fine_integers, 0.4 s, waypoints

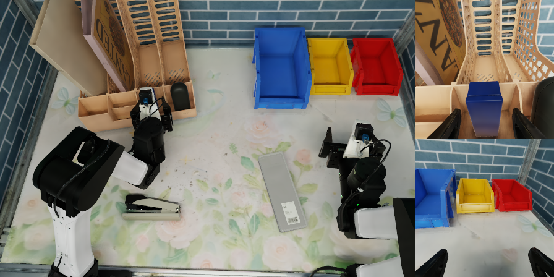R 365 -329 109, 97 -15 -18, -14 -99 8, 88. L 475 193 78, 97 17 -17, 17 -98 -3, 58. Camera -26 -11 837, 45 5 -89, 3 -100 -4
36508,-32948,10917,23026,-918,19098,8840,47546,19255,7770,-22977,-1698,-19329,5781

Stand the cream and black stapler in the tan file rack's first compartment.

36519,-32940,10935,23020,-915,19105,8840,46012,19264,9143,-22689,-2208,-19512,5794
